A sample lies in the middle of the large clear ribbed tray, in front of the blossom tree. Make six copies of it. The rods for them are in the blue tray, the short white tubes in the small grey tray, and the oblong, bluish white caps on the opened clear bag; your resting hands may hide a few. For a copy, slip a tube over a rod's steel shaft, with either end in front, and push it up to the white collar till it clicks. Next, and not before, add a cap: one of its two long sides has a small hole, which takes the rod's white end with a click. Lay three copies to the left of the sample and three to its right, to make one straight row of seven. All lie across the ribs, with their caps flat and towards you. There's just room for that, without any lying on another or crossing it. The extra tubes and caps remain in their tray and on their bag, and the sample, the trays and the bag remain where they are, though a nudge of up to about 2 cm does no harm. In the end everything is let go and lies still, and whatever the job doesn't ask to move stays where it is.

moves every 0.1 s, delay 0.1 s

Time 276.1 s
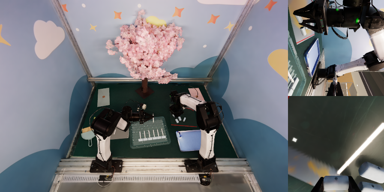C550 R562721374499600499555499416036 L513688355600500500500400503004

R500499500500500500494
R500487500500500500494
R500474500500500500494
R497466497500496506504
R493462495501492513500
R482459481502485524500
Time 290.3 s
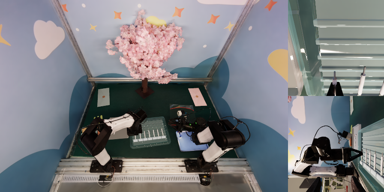C550 R540687344403500526499600497046 L481718335499600501599501514004

L503502501
L502501501
hold
hold
hold
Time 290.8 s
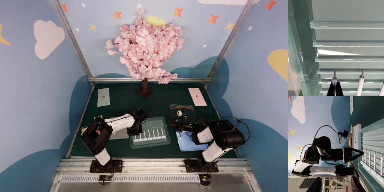C550 R540687344403500526499600497046 L481719335500600502599500514004

L501500500500500499513
L501500500499500499513
L501500500499500500508
hold
hold
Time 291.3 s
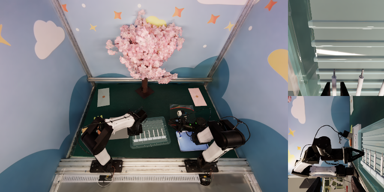C550 R540687344403500526499600497046 L482719335500600501599500514016

L500498501
L500490501
L500483500
L500471500
L500462500
